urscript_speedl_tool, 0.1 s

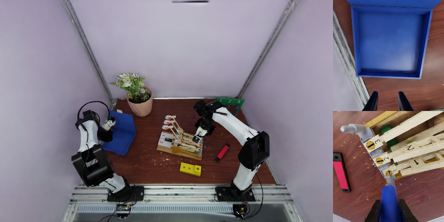R 216 727 423, 2 100 1, -78 1 63, 23. L -369 742 401, 6 98 19, 95 0 -30, 24. Camera 884, -1 77 64, 100 1 0

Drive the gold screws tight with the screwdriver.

speedl(in_tool([-0.004, -0.001, 0.017, 0.04, 0.02, 0.00]), a=5) # right
rq_move(220) # right
speedl(in_tool([0.000, 0.000, 0.000, 0.00, 0.00, 0.00]), a=5) # left
rq_move(183) # left
